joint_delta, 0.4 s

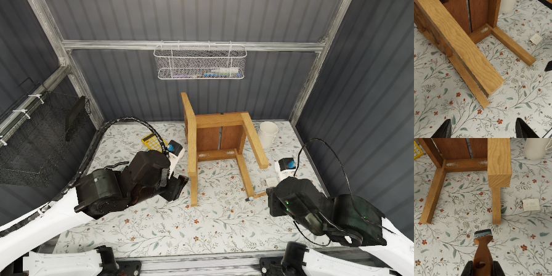R joints 58 40 61 -72 32 41, 159 -218 269, 73 17 -66, 15 -98 -10, 18. L joints -59 63 70 -50 -19 -17, 205 69 291, 63 -43 -64, -56 -83 0, 58. Camera -121 -5 805, 68 -3 -73, -2 -100 2

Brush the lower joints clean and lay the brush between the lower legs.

R521568439638555511482 L500500500500500500499
